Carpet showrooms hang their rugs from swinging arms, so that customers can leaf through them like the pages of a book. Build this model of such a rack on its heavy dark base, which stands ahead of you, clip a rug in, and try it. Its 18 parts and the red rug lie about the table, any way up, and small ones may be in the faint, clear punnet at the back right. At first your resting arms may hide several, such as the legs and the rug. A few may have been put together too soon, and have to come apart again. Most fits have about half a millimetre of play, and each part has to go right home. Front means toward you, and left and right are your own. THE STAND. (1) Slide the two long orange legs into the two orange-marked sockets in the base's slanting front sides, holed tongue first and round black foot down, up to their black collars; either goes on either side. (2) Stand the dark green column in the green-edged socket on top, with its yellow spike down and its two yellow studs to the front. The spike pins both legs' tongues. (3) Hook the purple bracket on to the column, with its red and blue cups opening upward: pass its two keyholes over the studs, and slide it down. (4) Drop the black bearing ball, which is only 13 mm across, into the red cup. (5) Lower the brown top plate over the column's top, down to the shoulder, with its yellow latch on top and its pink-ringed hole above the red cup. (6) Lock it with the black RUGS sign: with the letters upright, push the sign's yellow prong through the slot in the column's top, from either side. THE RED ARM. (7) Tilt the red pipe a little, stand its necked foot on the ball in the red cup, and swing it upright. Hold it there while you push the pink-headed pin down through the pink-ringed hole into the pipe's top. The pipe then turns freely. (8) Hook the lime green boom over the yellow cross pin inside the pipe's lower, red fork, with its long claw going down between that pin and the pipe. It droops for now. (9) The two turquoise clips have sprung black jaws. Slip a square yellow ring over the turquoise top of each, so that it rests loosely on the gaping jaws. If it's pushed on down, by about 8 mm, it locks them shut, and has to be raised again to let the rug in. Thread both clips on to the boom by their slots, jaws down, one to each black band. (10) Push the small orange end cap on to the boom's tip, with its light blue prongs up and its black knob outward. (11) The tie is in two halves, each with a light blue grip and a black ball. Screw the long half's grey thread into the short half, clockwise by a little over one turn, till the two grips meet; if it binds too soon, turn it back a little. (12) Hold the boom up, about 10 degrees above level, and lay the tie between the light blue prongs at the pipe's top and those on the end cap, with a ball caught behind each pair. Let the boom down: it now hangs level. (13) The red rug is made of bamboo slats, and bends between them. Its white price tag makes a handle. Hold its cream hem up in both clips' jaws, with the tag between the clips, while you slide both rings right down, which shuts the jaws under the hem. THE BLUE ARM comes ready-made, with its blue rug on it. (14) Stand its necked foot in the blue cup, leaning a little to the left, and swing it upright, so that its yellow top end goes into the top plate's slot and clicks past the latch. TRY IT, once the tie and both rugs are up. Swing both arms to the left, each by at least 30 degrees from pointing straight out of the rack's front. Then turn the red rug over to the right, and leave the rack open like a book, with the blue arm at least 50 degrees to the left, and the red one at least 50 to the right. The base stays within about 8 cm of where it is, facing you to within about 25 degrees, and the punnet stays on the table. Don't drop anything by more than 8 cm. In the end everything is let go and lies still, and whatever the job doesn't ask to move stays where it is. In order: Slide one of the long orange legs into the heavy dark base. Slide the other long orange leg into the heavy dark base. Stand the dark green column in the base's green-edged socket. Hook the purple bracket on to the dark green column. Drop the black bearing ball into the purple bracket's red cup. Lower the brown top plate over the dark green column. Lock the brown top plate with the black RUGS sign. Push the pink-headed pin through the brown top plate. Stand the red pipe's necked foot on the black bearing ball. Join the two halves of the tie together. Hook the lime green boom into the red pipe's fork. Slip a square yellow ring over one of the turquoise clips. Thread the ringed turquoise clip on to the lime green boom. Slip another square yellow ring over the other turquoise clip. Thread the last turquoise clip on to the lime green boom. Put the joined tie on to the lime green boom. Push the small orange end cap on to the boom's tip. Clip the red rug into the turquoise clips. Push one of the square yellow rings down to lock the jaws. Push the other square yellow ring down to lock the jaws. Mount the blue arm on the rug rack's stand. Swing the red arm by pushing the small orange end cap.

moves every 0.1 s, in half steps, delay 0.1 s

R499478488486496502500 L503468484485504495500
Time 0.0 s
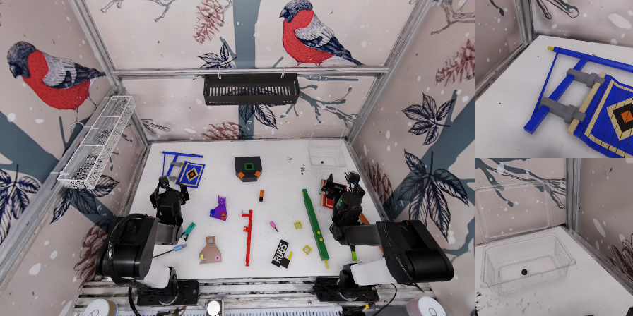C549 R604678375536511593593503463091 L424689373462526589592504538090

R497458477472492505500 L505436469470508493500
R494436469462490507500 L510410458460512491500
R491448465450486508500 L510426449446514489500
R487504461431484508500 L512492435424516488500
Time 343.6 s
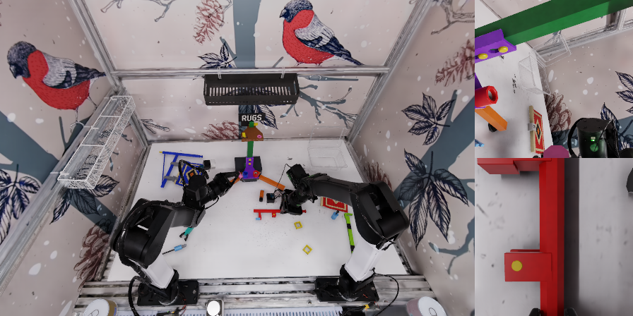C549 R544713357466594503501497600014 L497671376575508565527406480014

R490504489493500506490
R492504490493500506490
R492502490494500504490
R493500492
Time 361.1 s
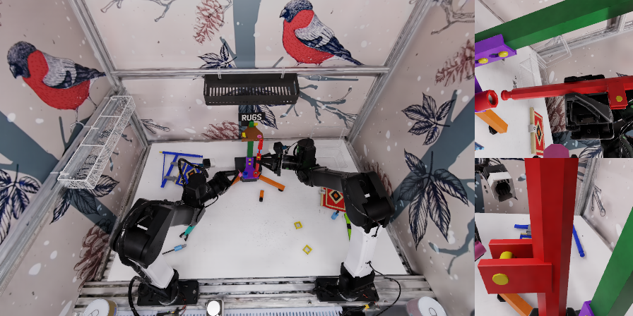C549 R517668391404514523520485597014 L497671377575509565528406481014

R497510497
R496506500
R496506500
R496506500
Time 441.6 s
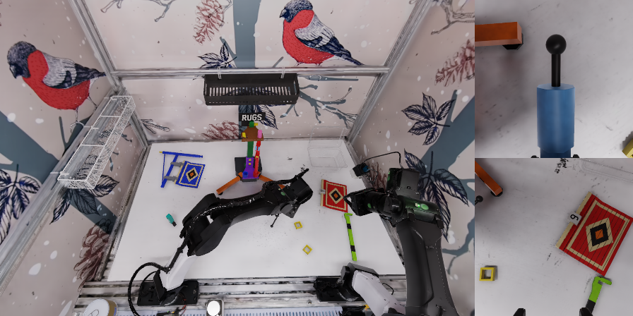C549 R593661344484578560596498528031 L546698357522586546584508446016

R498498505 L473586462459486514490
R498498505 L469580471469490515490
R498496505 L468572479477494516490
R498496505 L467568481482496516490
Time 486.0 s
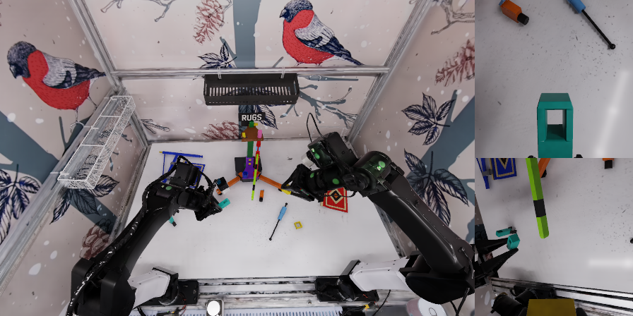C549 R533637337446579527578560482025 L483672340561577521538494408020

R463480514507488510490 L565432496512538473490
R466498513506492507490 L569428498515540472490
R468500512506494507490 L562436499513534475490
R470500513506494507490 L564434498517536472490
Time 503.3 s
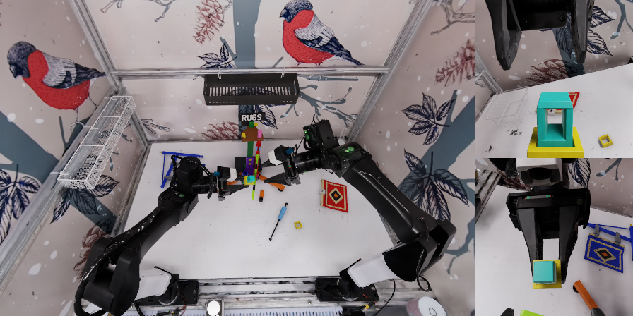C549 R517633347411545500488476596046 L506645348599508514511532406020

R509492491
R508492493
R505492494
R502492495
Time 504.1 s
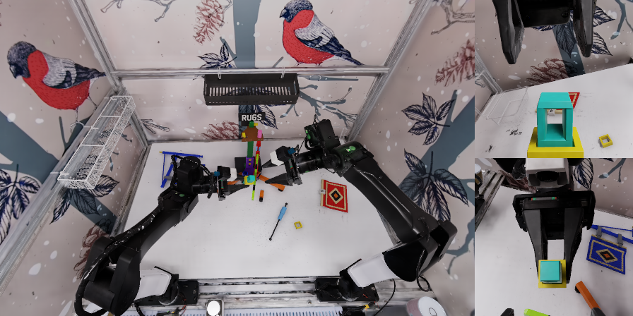C549 R518632346411545499487477596046 L506645348599508514511532406020

hold
hold
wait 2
R482510501499498502500
R465520500499498506500
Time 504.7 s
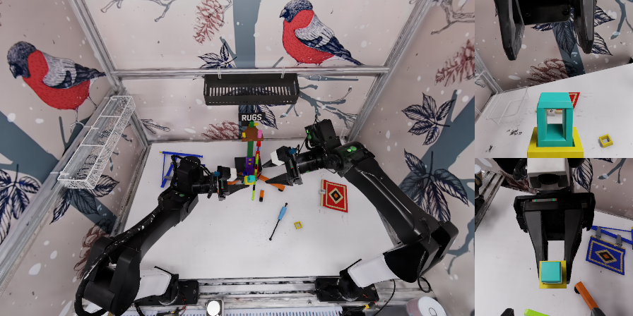C549 R518632346410545499487476596046 L506645348599508514511532406020

R467520500
R461526500
R460518506
R466518507
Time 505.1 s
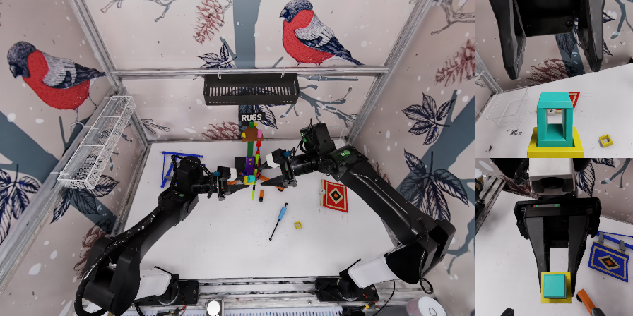C549 R513633345409542497486476596046 L506645348599508514511532406020

R469524510
R472528514
R472530514
R475532513
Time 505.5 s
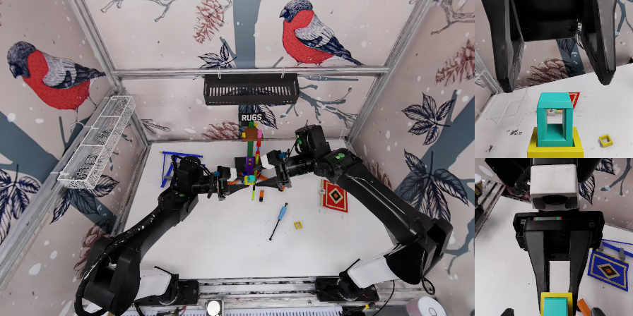C549 R510633344409540497486474596046 L506645348599508514511532406020

R476534515497504497500
R476538515497504497500
R476536515495504496500
R482534516496506494500
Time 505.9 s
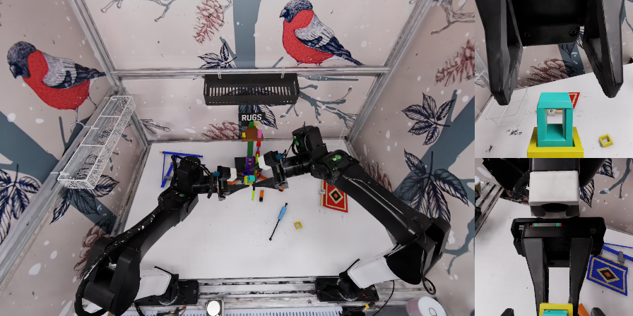C549 R507634344408539497486473595046 L506645348599508514511532406020

R488532517496506494500
R493530516496506494460
R493528515495504496460
R493528515495504496476
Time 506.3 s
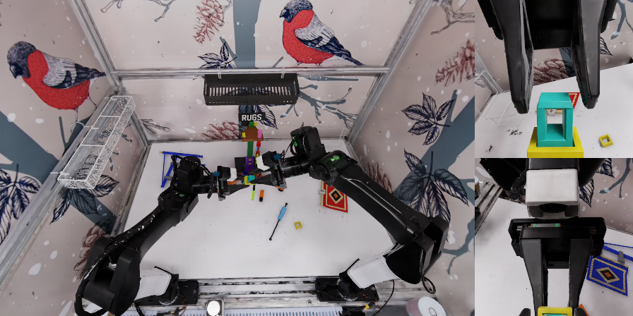C549 R507634345408539498486474595021 L506645348599508514510532406020

R494530513495504496485
R492530512495504496485
R492530512495504496485
R494526513496504494490
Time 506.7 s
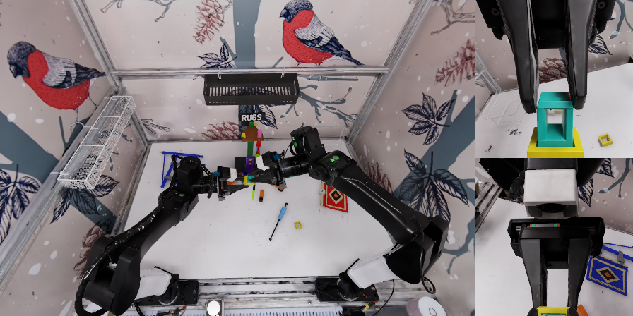C549 R507634345408539498486474596016 L506645348599509514510531406020

R495524511496504494490 L501496498
R496522509498504495490 L500494500
R497520507498504495490 L500494500
R498520505498502495490 L501492498
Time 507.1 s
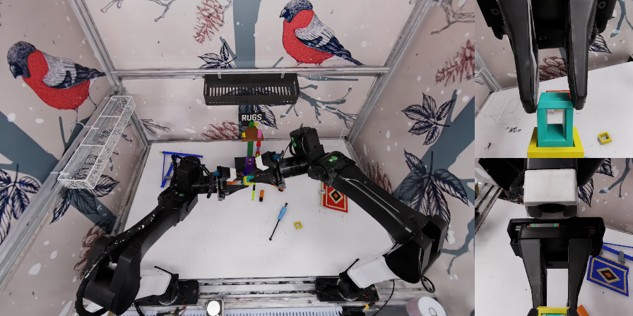C549 R506635345408539497487474596016 L506646349599509514510531405020

R498518505498502495490 L501492498
R498518505498502495490 L501492498
R498518505498502495490 L501492498503498497526
R498518505498502495490 L501492498503498497526
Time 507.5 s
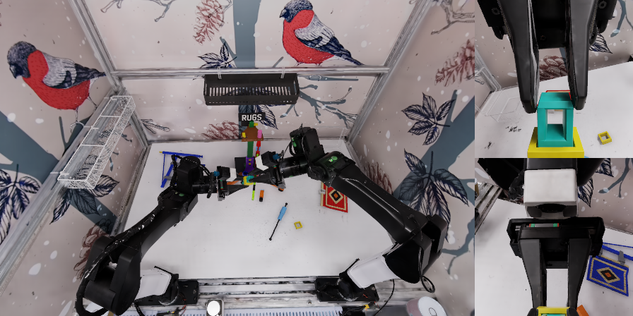C549 R506635345408539498487474596016 L506646349599509514511531405021

R498518504498502495490 L501494498503500499521
L499506497
R502480490 L480516495494500504500
R502476490505496504490 L461514494494500504500
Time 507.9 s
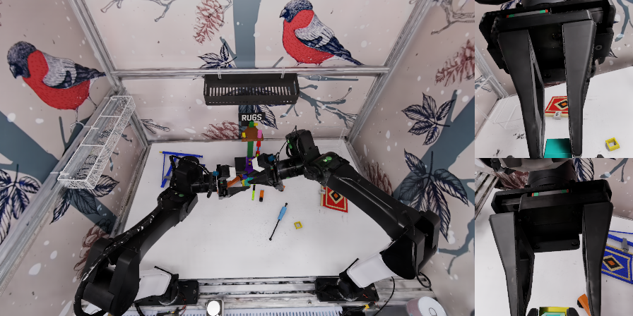C549 R506641348410543499488477597016 L506643349599506515512535407044

R502476490505496504490 L440516488488500503500
R502476490504498506490 L421524484479498502500
R523476473501512507490 L440540482463498499500
R542480455498528510490 L463552479451498496500
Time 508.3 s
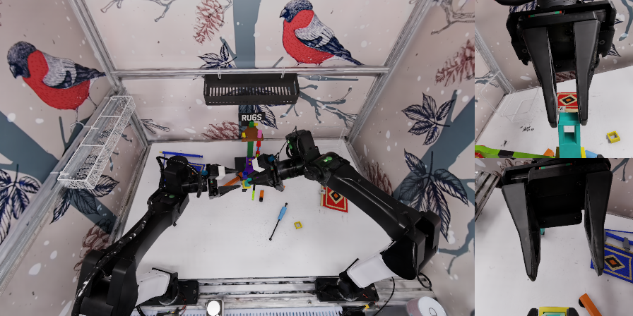C549 R506640347410543499488477597016 L497641349598506519516533407044

R556496448494542508490 L481556483444496492500
R555508461490552507490 L484552486443492490500
R549518483488558503490 L482542492444488488500
R546530495484560502490 L482536496446486489500
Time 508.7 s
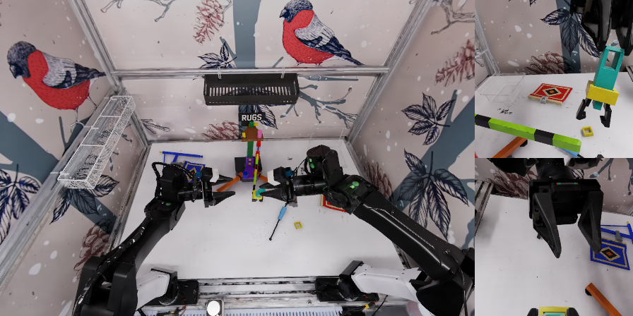C549 R515638334409540513504478597016 L494648346598507520519509402044

R544534500482564501490 L482536501446484489500
R543534502484564502490 L481538503446484489500
R539532506484566502490 L479540502445482491500
R538532513485568500490 L479540502445482491500
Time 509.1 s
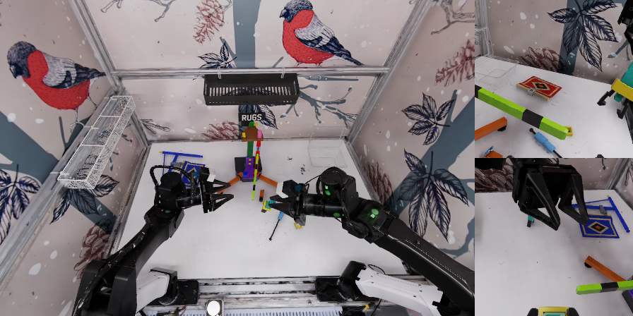C549 R522642327414541531527484595016 L492653345597507524525484404044

R534536517483570499490 L479540502445482491500
R535544520481572498490 L481544503443482490500
R532548526481576498490 L481546503443482490500
R533548530484576497490 L479546502443482490500
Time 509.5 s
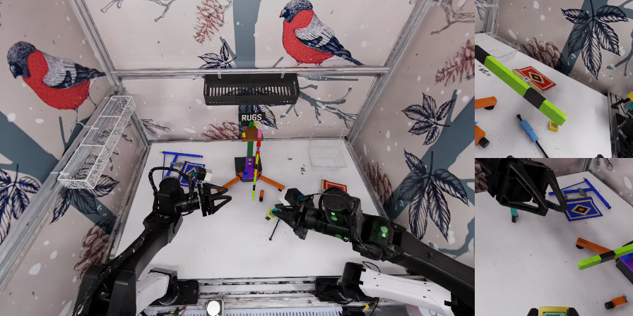C549 R525644323423544547548490587016 L490657344595509529530459414044

R526544536486578498490 L479544502446482489500
R522542538486578498490 L480544500445482491500
R512538541487578499490 L485536500459486493500
R509528539489576500490 L488526501473490497500
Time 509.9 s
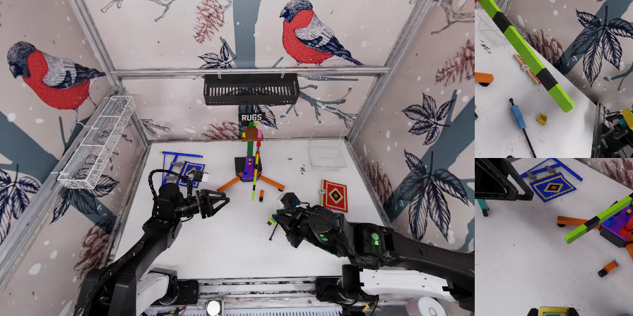C549 R525651323440551562570495571016 L488662344594511534533439428044

R502514540493576506490 L490524502483494499500
R499508541494574508490 L490522502487496501500
R492512542497572507490 L490522502490496502500
R486516542496570505490 L493522501490496502500
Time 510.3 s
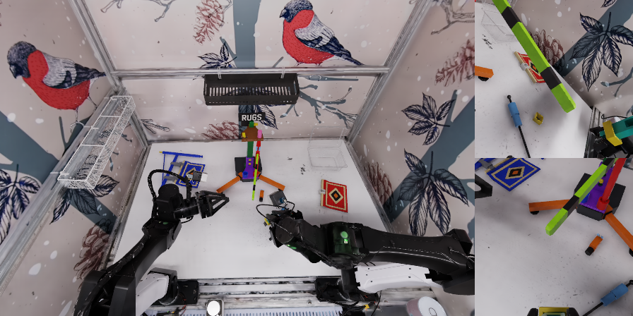C549 R522656326462557573588497548016 L487662344593512535534434433044

R481518542497568503490 L496520500493498501500
R480518544497568501490 L498516499
R481520542498566499490 L497508501
R486520542499562497490 L499504502
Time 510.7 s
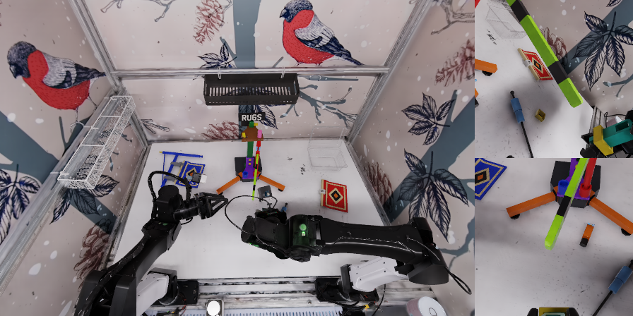C549 R514659330483562576598501521016 L487664344592513536535432435044

R500518535502550495490
R510514535505542494490
R516510533506534492490
R510508535507530490490
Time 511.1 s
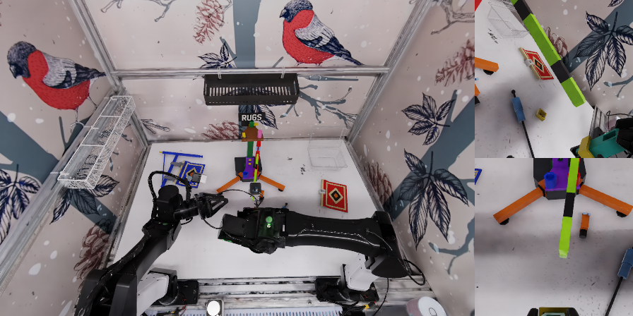C549 R509662333498566575600503501016 L487665344592513536535431436044

R511510534509524491490
R517512532509518489490
R521510531509514489490
R518508534509510489490
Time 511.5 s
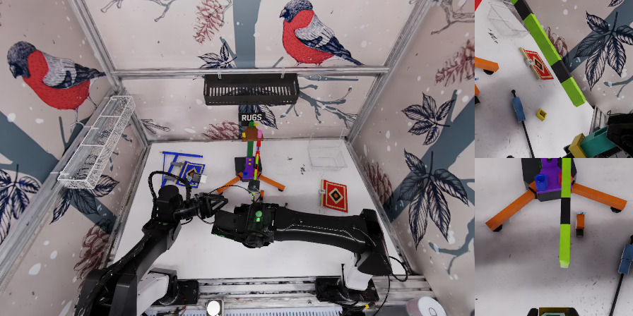C549 R508662335503567574600504492016 L487665344592513536535431436044

R515510535509508489490
R511510534510508487490
R510510526510506487490
R508510521508504486490
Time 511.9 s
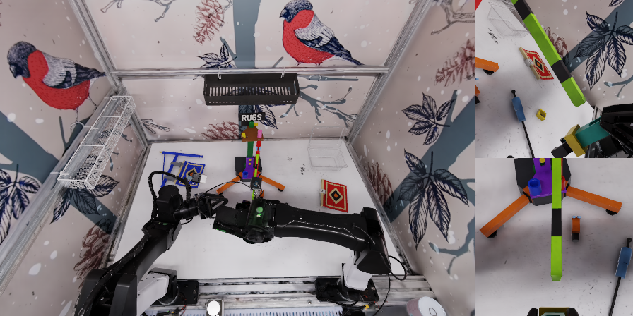C549 R510663338506567574599504489016 L487665344592513536535431436044

R507508519509504489490
R507506519509504489490
R507506519509504489490
R507506519509504489490
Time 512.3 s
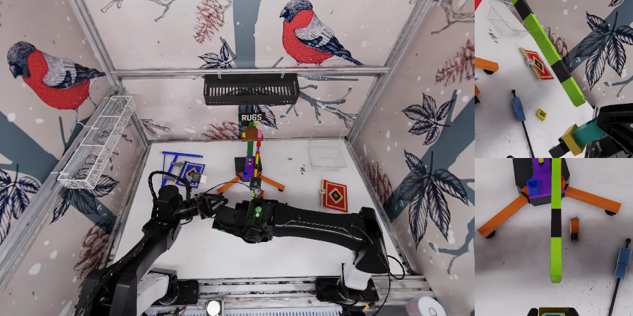C549 R510663339507566574599503489016 L487665344592513536535431436044

R505502513508502493490
R506496507506502496490
R503496503
hold
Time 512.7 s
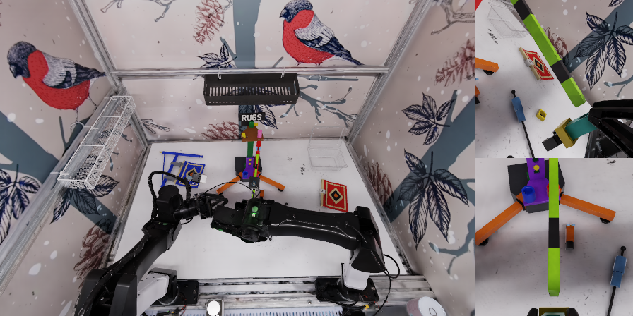C549 R510664340510563577599499487016 L487665344592513536535432436044

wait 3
R499500502
R500498504501500503490
R500498509
R502496510502500505490
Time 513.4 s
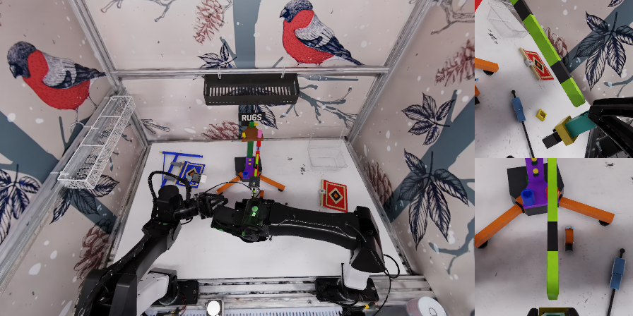C549 R510664341510563577599500487016 L487665344592513536535432436044

R503496508
R505498504
R504496500
R507496499
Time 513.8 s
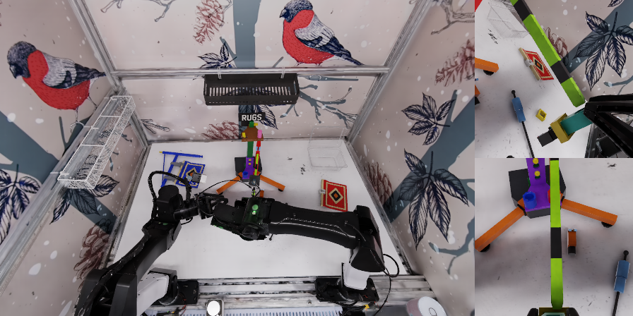C549 R510664342510562577599501487016 L487665344592513536535432436044

R507494499
R507494499
R507492499
R505492498
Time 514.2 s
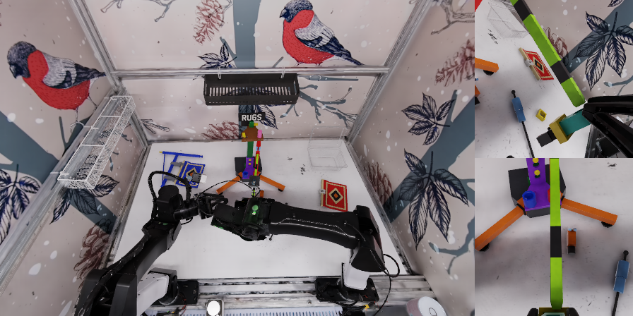C549 R510664342510562577599501487016 L487665344592513536535432436044

R504494500
hold
hold
hold
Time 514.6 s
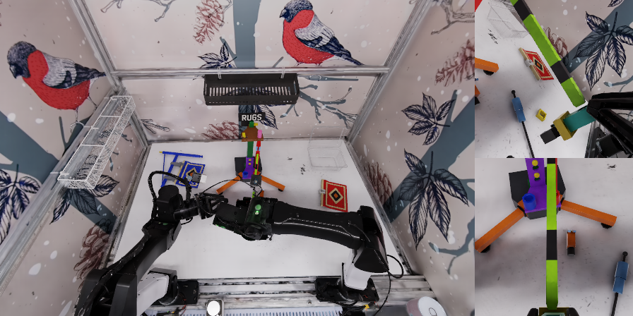C549 R511663342509562578599502487016 L487665344592513536535432436044

hold
R499500502
R499500506
R499498508501498498490
R498498510
R499498508
R499498508
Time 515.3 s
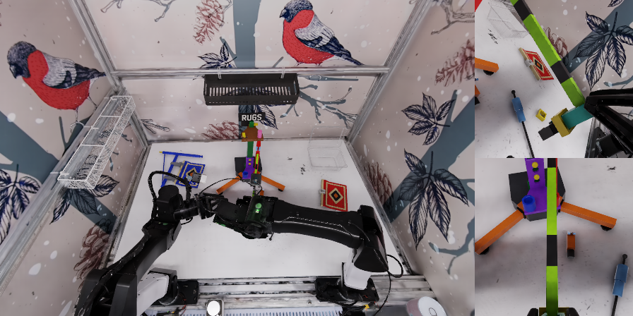C549 R511663344509562578599501487016 L487665344592513536535432436044

R500498509
R500496509
R500496509
R499496508
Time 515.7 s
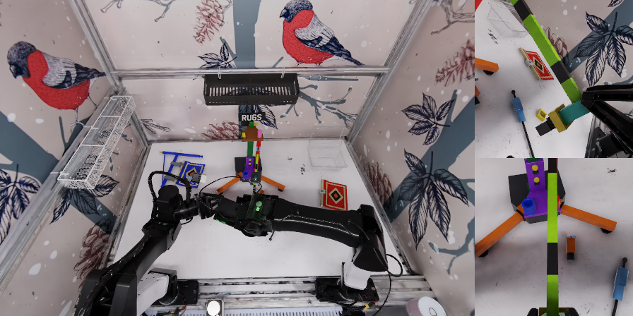C549 R511663345509562578599500488016 L487665344592513536535432436044

R499496508
R499496508
R499496508
R499496508
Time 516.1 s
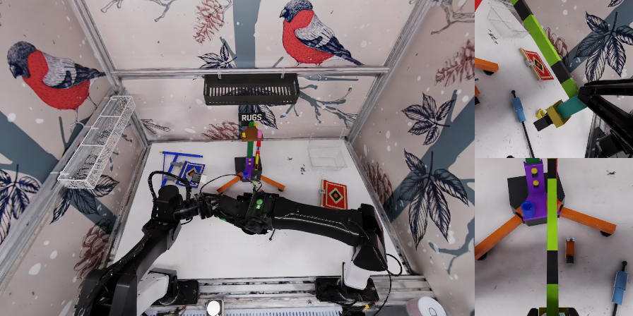C549 R511663347510562578599500488016 L487665344592513536535432436044

R498496505
R497498503
R496498500
R496498498
